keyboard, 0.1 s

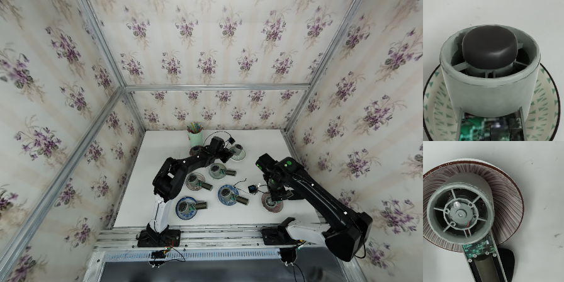R 299 709 295, 21 97 11, -12 -8 99, 77. L 120 774 562, 66 57 49, 59 1 -81, 36. Camera 896, 0 76 65, 100 -1 0

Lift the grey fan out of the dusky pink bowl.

L> x36
